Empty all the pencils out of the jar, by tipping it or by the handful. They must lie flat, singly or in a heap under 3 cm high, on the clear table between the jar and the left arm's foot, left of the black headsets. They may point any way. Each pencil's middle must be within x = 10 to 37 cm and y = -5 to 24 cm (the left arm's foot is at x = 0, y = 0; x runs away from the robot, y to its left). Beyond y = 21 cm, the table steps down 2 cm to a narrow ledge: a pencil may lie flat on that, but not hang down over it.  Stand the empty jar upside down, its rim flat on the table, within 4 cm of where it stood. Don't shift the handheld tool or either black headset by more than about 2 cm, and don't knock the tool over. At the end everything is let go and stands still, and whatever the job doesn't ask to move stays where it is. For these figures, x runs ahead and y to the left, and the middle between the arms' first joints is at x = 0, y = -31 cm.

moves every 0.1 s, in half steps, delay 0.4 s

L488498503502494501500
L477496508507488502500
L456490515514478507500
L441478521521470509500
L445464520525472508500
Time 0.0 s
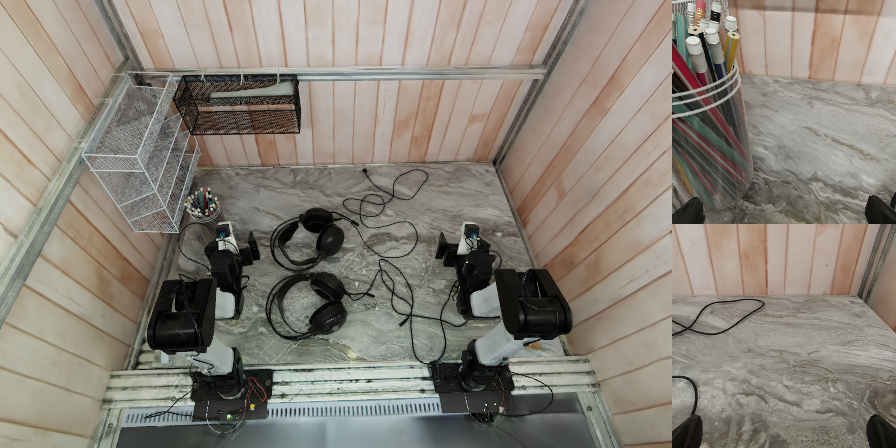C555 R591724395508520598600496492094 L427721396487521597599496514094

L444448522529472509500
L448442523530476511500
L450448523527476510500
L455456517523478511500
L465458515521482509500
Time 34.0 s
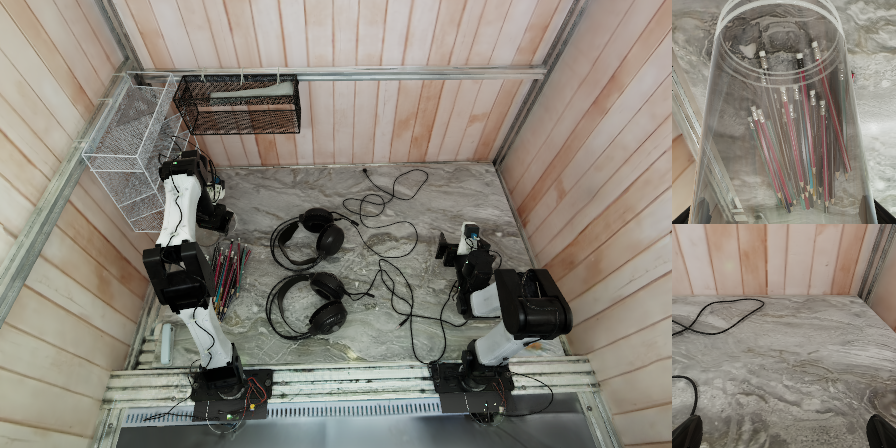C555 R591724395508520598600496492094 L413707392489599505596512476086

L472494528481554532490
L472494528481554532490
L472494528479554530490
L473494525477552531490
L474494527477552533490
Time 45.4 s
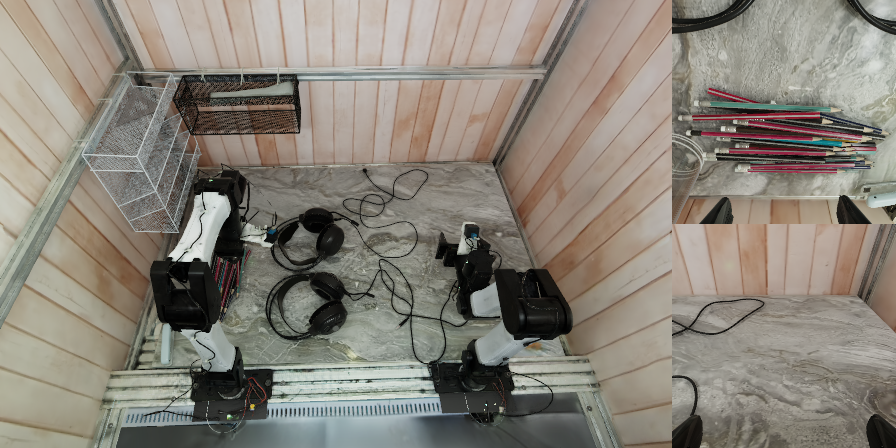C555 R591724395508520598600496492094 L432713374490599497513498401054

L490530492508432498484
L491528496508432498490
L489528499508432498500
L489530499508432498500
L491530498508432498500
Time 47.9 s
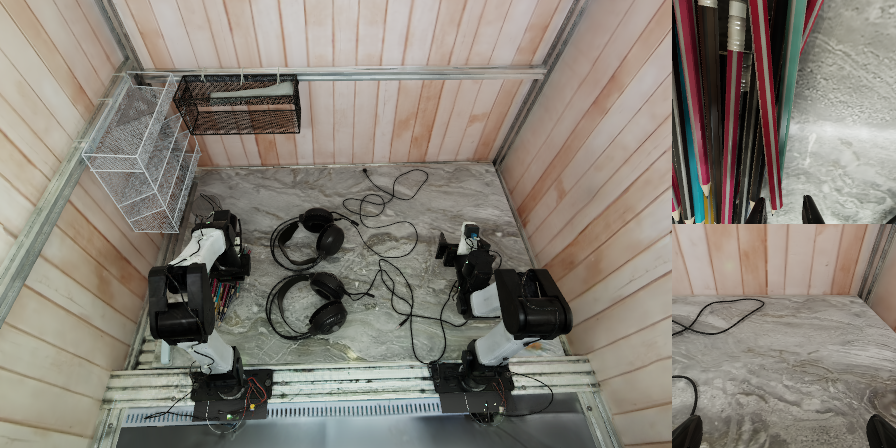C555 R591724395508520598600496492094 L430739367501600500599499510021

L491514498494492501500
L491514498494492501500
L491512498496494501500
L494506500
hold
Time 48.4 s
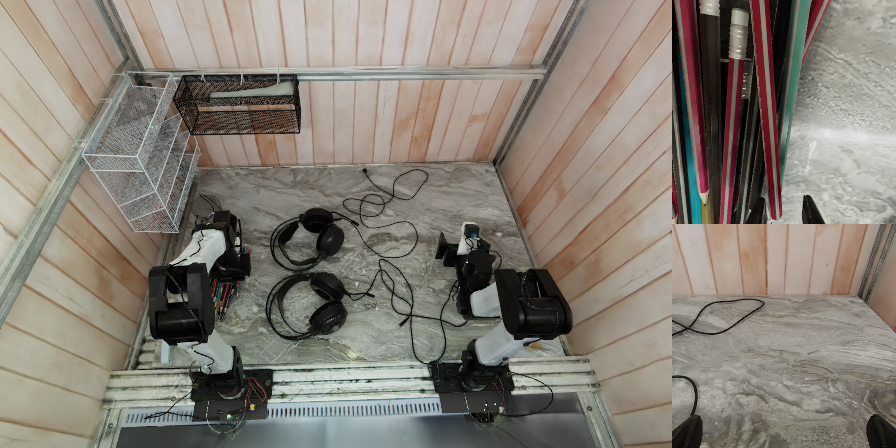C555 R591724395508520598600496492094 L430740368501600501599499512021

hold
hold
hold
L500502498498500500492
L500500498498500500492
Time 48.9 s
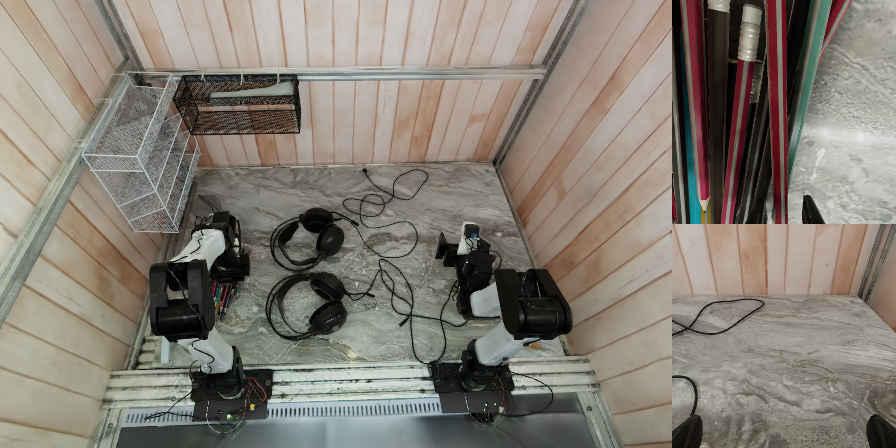C555 R591724395508520598600496492094 L429741368501600500599499514021

L500500498500500500488
L500500500500500500490
L500500502500500500493
L500500500500500500494
L500500502500500500495
L500500502500500500495
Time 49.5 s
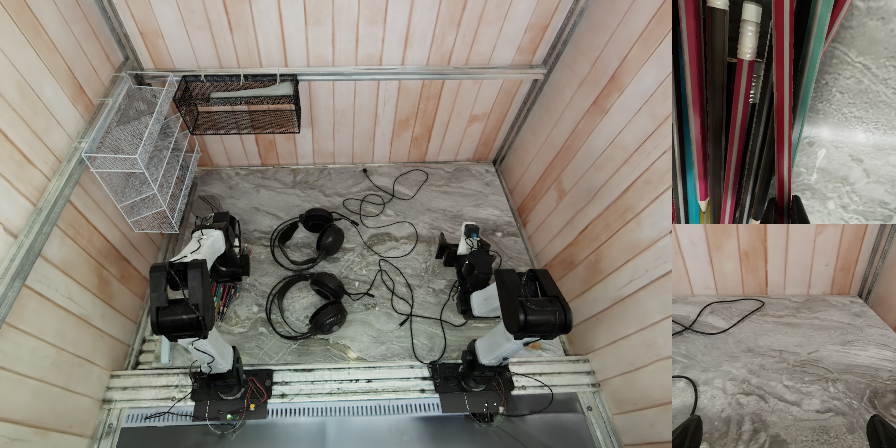C555 R591724395508520598600496492094 L429741368501600499599499514007

L502490500500502502494
L503480497
L513468486506508500494
L522458474513514501494
L533460461517518502494
L540472453519522501494
L540498453513518503494
L535516460509514502494
L527530477509508502494
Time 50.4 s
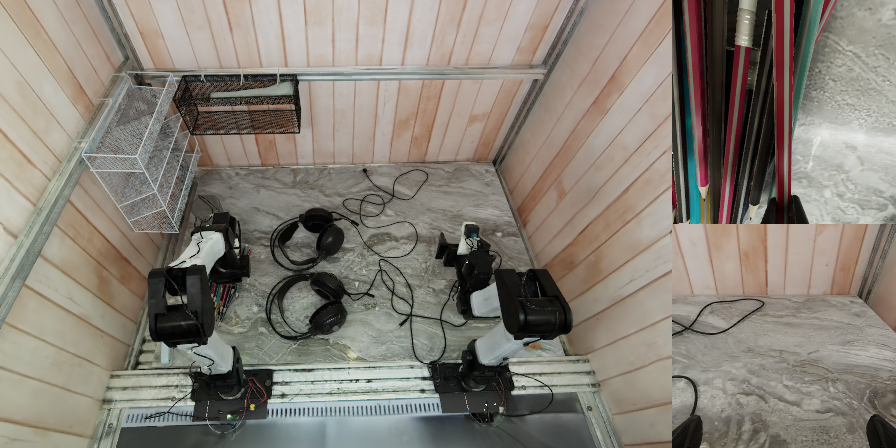C555 R591724395508520598600496492094 L431739366501600502599499513007

L520540489509504502494
L511534501511500501494
L507528513511500501494
L504514516511500501494
L502508510507500502494
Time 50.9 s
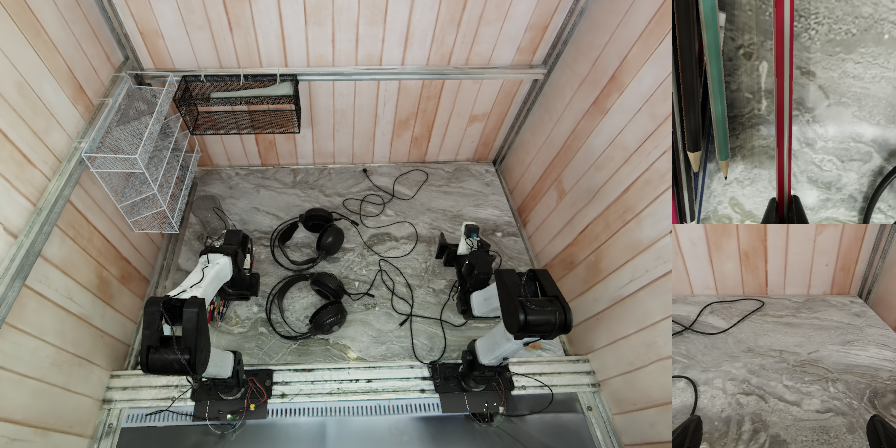C555 R591724395508520598600496492094 L438743354501600504600499503007

L501504506505502503514
L501502504502502501512
L501500504502502501510
hold
hold
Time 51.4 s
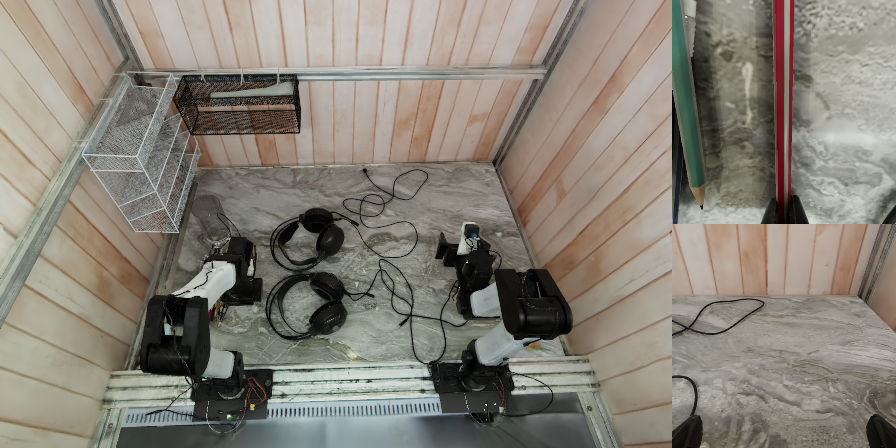C555 R591724395508520598600496492094 L439746355501600509600498503008

hold
L498480500504500501500
L498462500507498502500
L494424508513496501500
L489392515519492501500
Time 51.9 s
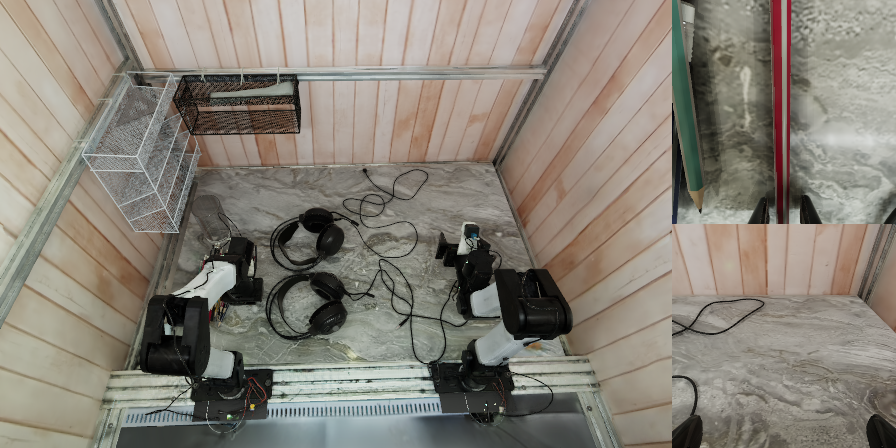C555 R591724395508520598600496492094 L439746355501600509600499503018

L482370527523490500500
L476370527521490501500
L467378525515490502500
L463384526513490503500
L467400523511494501500
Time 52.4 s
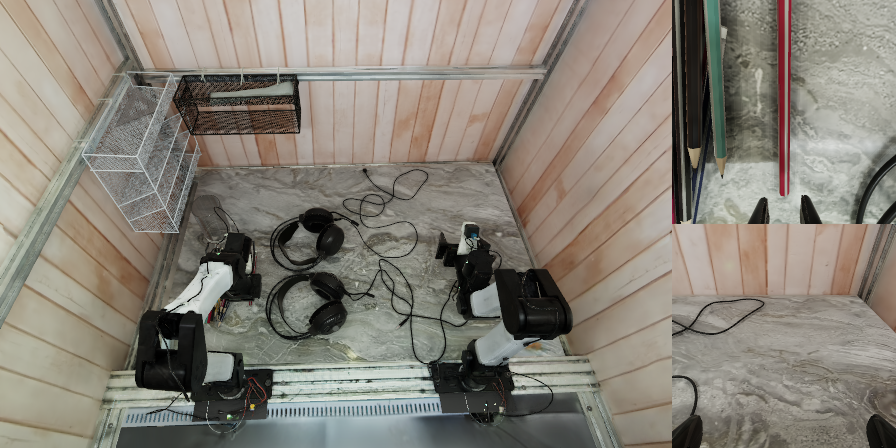C555 R591724395508520598600496492094 L439734358500598518600499504018

L470418520511496501500
L481452507
L490474502
L496486501
L497484505
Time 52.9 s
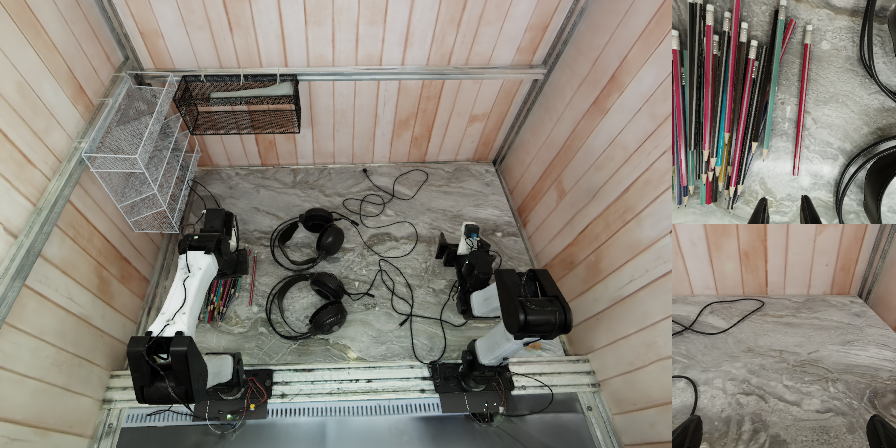C555 R591724395508520598600496492094 L433714364498596529599499511018

L496482507
L496482507
L498484509
L500490506
L502496501
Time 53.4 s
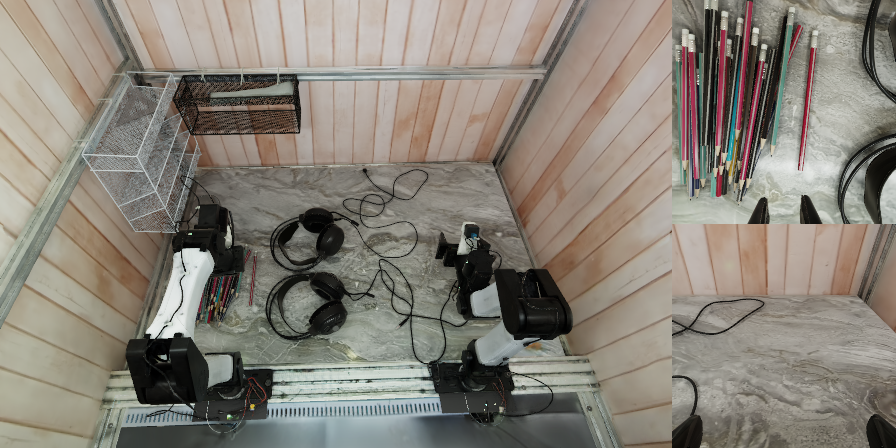C555 R591724395508520598600496492094 L432712364497596528599499512018

hold
hold
hold
L500500500500500500540
L500500500500500500540
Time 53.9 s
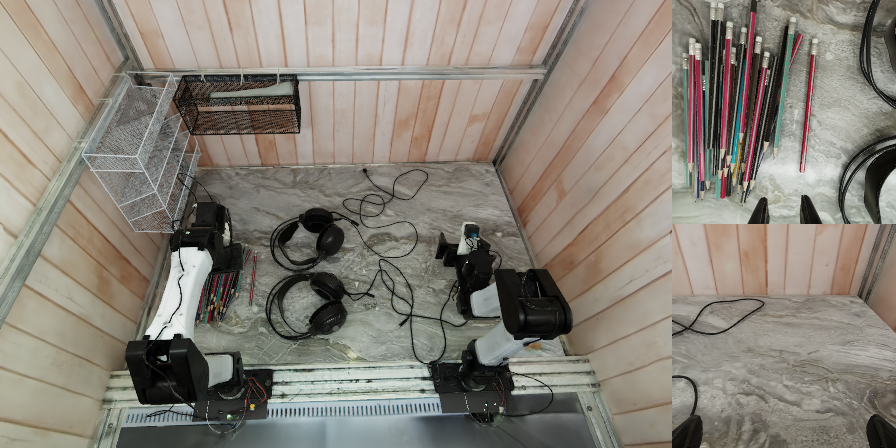C555 R591724395508520598600496492094 L431710365497595530599499511018

L500500500500500500540
L500500500500500500536
L500500500500500500526
L500500500500500500509
hold
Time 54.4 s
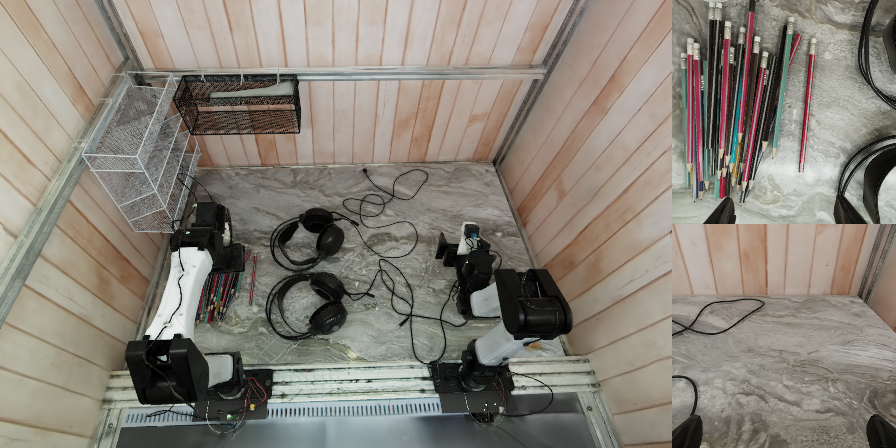C555 R591724395508520598600496492094 L431710365498595530599499511066

hold
hold
hold
hold
hold
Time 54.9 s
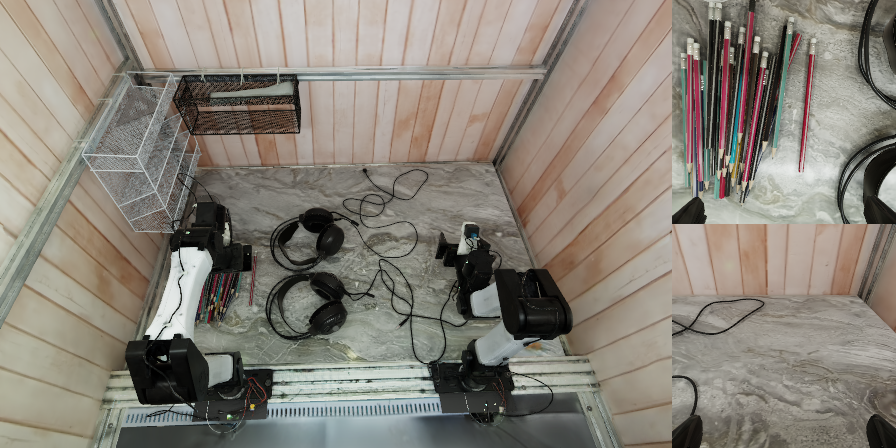C555 R591724395508520598600496492094 L431710365498595530599499511092

hold
hold
hold
hold
hold
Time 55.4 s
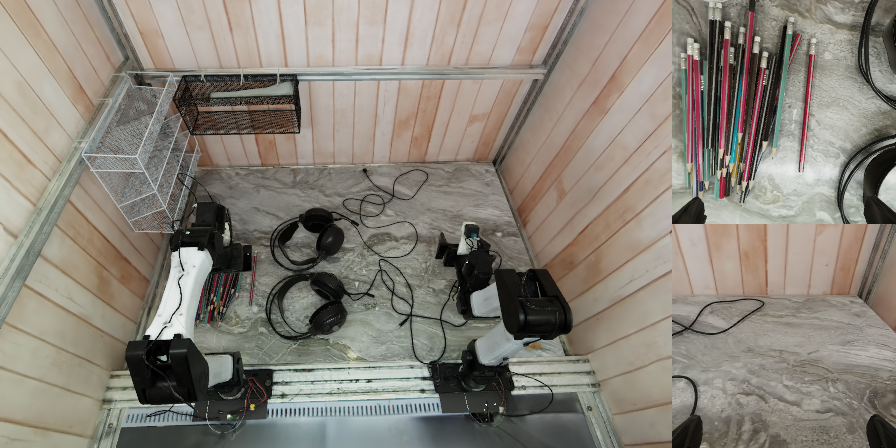C555 R591724395508520598600496492094 L431710365498595530599499511092

hold
hold
hold
hold
hold
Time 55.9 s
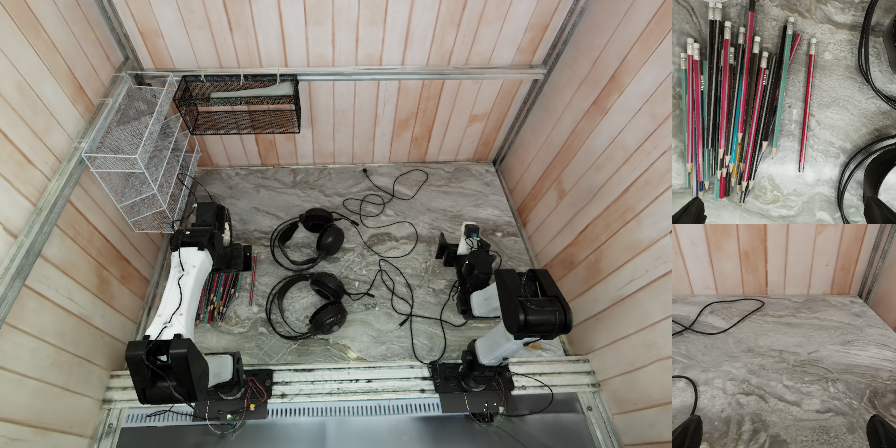C555 R591724395508520598600496492094 L431710365498595530599499511092

done
